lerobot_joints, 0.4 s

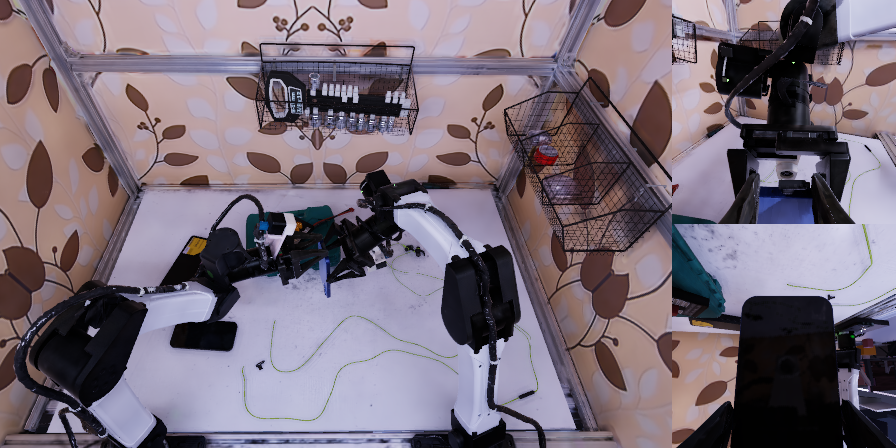R joints 21 115 100 -68 -51 100, 332 -36 191, -21 76 -62, -97 -26 1, 71. L joints -29 96 45 54 43 -4, 330 -16 256, 29 -96 3, -96 -29 2, 34. Camera -145 -45 895, 64 -1 -77, -1 -100 1
{"right_j1.pos": 21.0, "right_j2.pos": 115.2, "right_j3.pos": 100.1, "right_j4.pos": -67.7, "right_j5.pos": -50.9, "right_j6.pos": 100.4, "right_grip.pos": 76, "left_j1.pos": -29.1, "left_j2.pos": 96.4, "left_j3.pos": 45.5, "left_j4.pos": 53.6, "left_j5.pos": 42.5, "left_j6.pos": -3.7, "left_grip.pos": 36}

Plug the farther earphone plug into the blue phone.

{"right_j1.pos": 20.9, "right_j2.pos": 115.0, "right_j3.pos": 99.2, "right_j4.pos": -66.8, "right_j5.pos": -50.3, "right_j6.pos": 99.9, "right_grip.pos": 54, "left_j1.pos": -29.3, "left_j2.pos": 95.6, "left_j3.pos": 46.4, "left_j4.pos": 51.9, "left_j5.pos": 43.4, "left_j6.pos": -4.1, "left_grip.pos": 36}
